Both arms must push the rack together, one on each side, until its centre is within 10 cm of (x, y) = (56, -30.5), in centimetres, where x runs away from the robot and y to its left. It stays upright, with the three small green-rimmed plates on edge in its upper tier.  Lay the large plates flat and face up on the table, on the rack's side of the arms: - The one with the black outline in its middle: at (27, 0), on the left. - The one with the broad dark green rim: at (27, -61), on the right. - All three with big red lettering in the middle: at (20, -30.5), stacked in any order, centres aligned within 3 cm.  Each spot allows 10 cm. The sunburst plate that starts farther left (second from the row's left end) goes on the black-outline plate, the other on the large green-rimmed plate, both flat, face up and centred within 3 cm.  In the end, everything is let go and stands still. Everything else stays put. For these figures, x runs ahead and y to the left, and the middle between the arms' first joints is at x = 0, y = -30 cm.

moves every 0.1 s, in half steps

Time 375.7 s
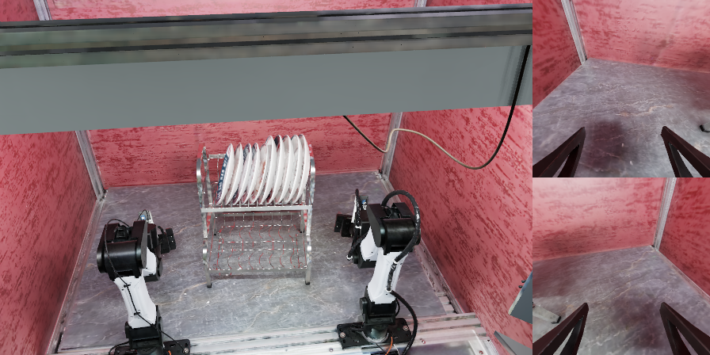C538 R578742514502524597600507496096 L411747497480535591597494524095

R494500499500494500460 L508498501500506500460
R486500498500490500460 L516496504502512500460
R470500495500478498460 L533494507504528501460
R457500493501466496460 L549490512504540503460
R447502492501456496460 L559488513506550503460
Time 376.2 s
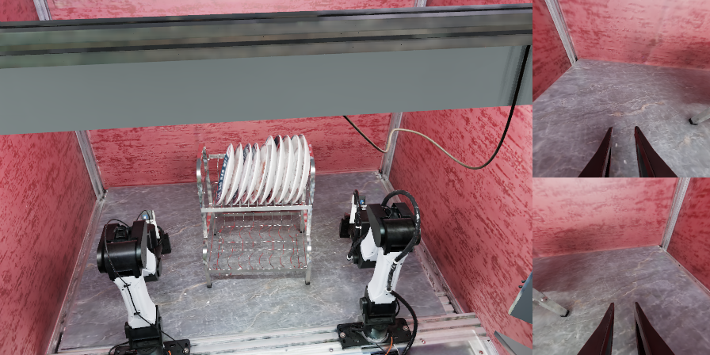C538 R574742514492524597600507506019 L415747498490535593599493513020

R441502489501452496473 L567486514508554503472
R437502488503450494489 L570486517510556503489
R431504487503448494500 L572484521510558502500
R429508487503446494500 L571480523512560502500
R429504489505446495500 L571480523514560502500
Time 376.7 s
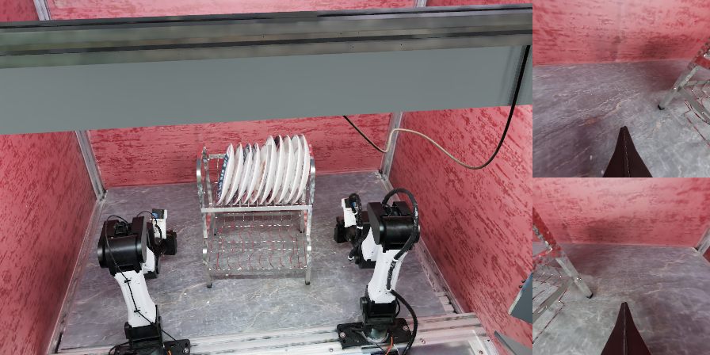C538 R563745511466527590594505534000 L427747500521534592598493481000

R431498491507446495500 L572486519514560502500
R430492493509448497500 L573492515514560502500
R432494494509448497500 L571490513514560502500
R435498490507448497500 L571488513514560502500
R451498490505460497500 L551486508512544502500
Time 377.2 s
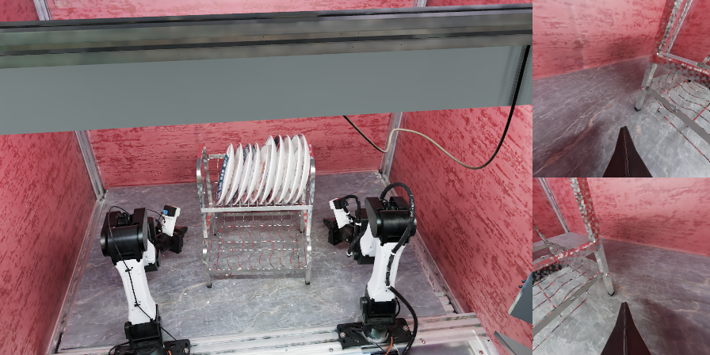C538 R553745511442526577580503560000 L438747504549529582586494450000

R457498489503462496500 L550492504510542502500
R461502490502464498500 L547498499506538501500
R463504490500464498500 L546500503504538501500
R471506491500474498500 L536500500502530500500
R475506490500476498500 L535500497502528500500
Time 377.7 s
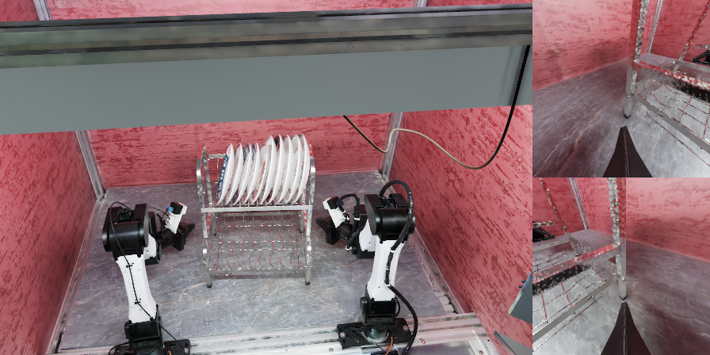C538 R547745510429525566569501573000 L444746505563526573576498435000

R479504493500478500500 L531502497500524500500
R479504495498478500500 L531504499500524500500
R479502493500480500500 L531502499500524500500
R479504493500480500500 L531504499500524500500
R479506493498480500500 L529504498500524500500
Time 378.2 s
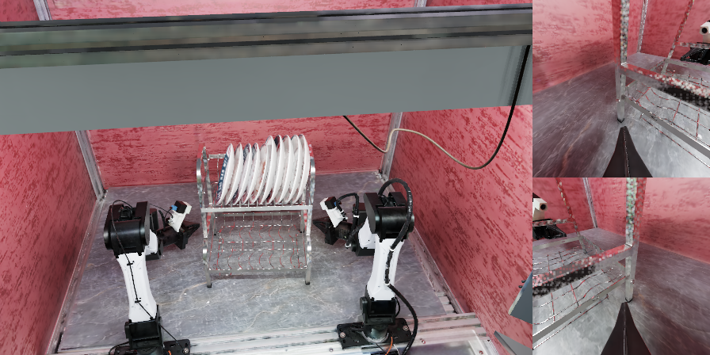C538 R544746509423526559561501579000 L448746506571526566568499427000

R484504496498484500500 L523504497500520500500
R488502496500488500500 L517504497498514498500
R493502495498492500500 L513502494498510498500
R495502495498494500500 L511502496498508498500
R494502497498494500500 L510502498498508498500
